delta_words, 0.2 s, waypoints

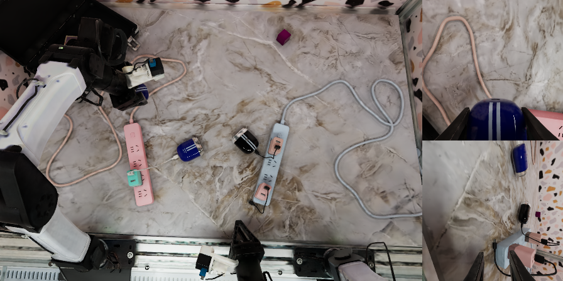R 63 713 -60, -15 55 82, 9 -82 57, 28. L -196 670 291, 31 94 15, 35 4 -94, 57. Camera 769, -1 97 23, 100 1 0

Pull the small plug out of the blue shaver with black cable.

R right 6 up 23 near 8 tipnear 5 cw 6 tipleft 8 open 1 L left 47 up 11 away 97 tipaway 12 ccw 18 tipleft 1 close 16
